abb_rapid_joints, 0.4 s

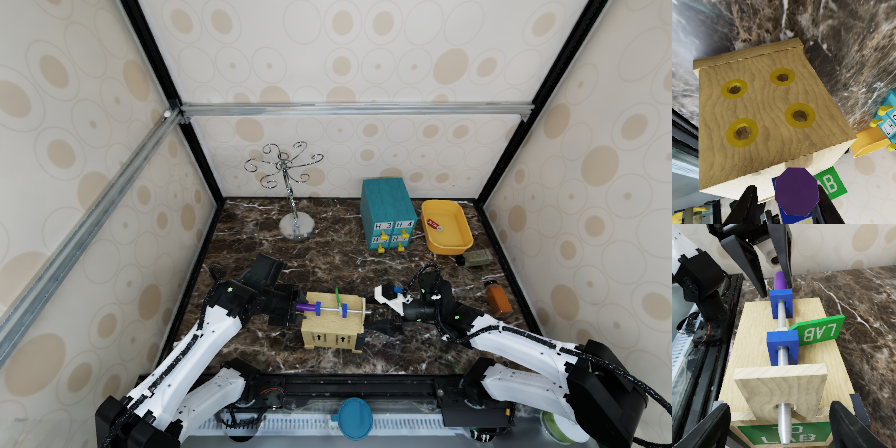R joints 40 63 24 13 -42 -15, 161 -22 163, 7 94 -33, 99 -10 -7, 66. L joints -25 54 47 -56 23 -110, 170 155 165, 22 -53 -82, 95 -8 31, 35. Camera -137 68 883, 65 0 -76, 0 -100 1
T_ROB_R: MoveAbsJ [40.0,63.0,23.8,12.6,-42.5,-14.8], vmax, fine, tool0;
T_ROB_R: g_MoveTo 66.2;
T_ROB_L: MoveAbsJ [-25.3,53.9,46.5,-56.1,22.9,-110.2], vmax, fine, tool0;
T_ROB_L: g_MoveTo 34.6;

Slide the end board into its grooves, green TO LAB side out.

T_ROB_R: MoveAbsJ [31.9,52.8,28.7,-6.4,-52.2,-21.4], vmax, fine, tool0;
T_ROB_R: g_MoveTo 65.9;
T_ROB_L: MoveAbsJ [-18.3,52.5,55.3,-70.7,27.9,-102.1], vmax, fine, tool0;
T_ROB_L: g_MoveTo 36.1;
